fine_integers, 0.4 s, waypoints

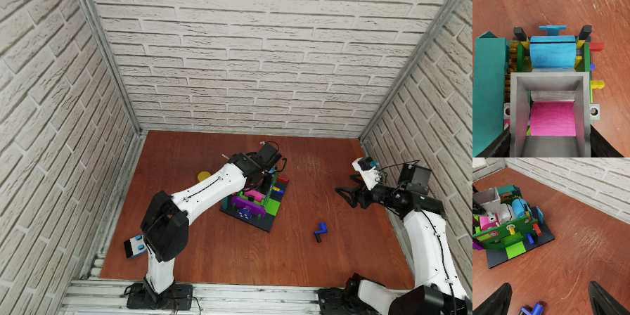R 305 -282 251, 64 54 -55, 64 -77 0, 78. L 345 5 183, 44 -17 -88, -41 -91 -3, 64. Camera -111 93 905, 61 -2 -79, 2 -100 4
30451,-28248,25130,-23564,-8515,-12754,7843,34470,469,18310,29042,-6285,7440,6382

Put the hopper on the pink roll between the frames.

30450,-28237,25130,-23561,-8519,-12753,7880,34676,140,17777,29035,-6258,7375,5244
